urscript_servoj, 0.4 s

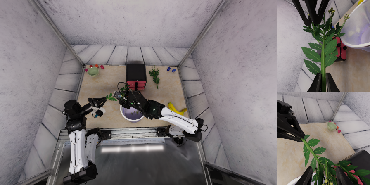R joints 64 85 87 -30 9 -15, 230 89 338, 54 71 -45, 84 -45 31, 40. L joints 14 40 38 -22 67 82, 225 205 285, 58 -80 -15, -48 -18 -86, 7. Camera 3 18 900, 40 -8 -91, -5 -100 6
servoj([1.1235, 1.4888, 1.5150, -0.5283, 0.1603, -0.2661]) # right
rq_move(138) # right
servoj([0.2500, 0.6953, 0.6548, -0.3770, 1.1763, 1.4355]) # left
rq_move(234) # left

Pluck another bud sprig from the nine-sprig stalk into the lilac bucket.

servoj([1.1241, 1.4928, 1.5236, -0.5383, 0.1633, -0.2682]) # right
rq_move(237) # right
rq_move(255) # left
